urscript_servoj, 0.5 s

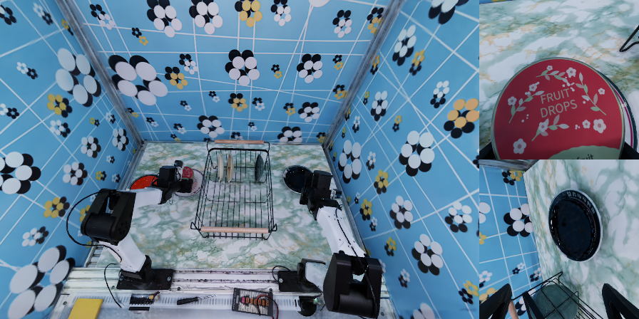R joints -7 67 40 -12 1 91, 349 -350 160, 76 -11 -64, -63 11 -77, 92. L joints -9 101 45 12 -1 0, 426 237 57, 71 -11 -69, -15 -99 0, 92. Camera -121 -51 901, 63 0 -77, 1 -100 1
servoj([-0.1189, 1.1748, 0.6967, -0.2112, 0.0166, 1.5951]) # right
rq_move(3) # right
servoj([-0.1561, 1.7566, 0.7873, 0.2104, -0.0106, 0.0012]) # left
rq_move(1) # left

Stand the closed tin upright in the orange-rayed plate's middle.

servoj([-0.1188, 1.1747, 0.6967, -0.2071, 0.0166, 1.5951]) # right
rq_move(0) # right
servoj([-0.1875, 1.8029, 0.7158, 0.3221, -0.0334, -0.0143]) # left
rq_move(114) # left
